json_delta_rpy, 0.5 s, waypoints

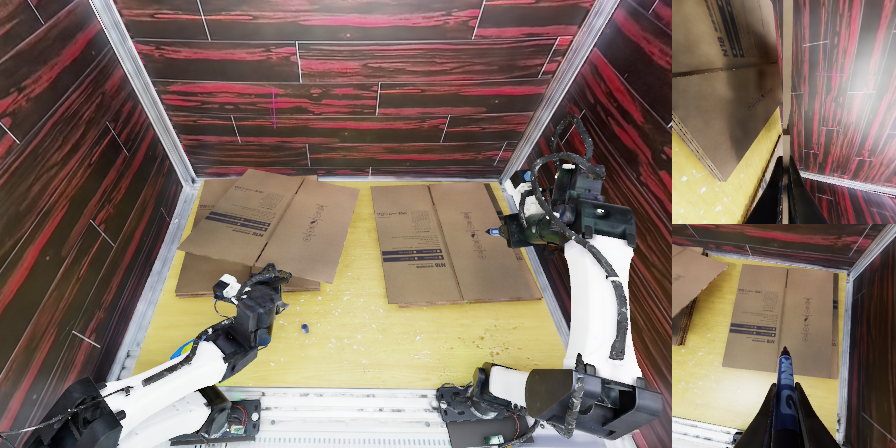R 283 -357 296, 57 5 -82, 9 -100 0, 18. L 292 173 171, 97 -5 -25, 25 -11 96, 6. Camera -120 35 874, 61 -3 -79, -6 -100 -1

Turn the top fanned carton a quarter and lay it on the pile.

{"right": {"position": {"x": -0.4, "y": 0.4, "z": -0.3}, "rotation": {"roll": 0.1, "pitch": 0.0, "yaw": -0.1}, "grip": 0.00}, "left": {"position": {"x": 18.8, "y": 30.3, "z": 17.6}, "rotation": {"roll": -3.0, "pitch": -1.9, "yaw": 11.3}, "grip": 0.00}}
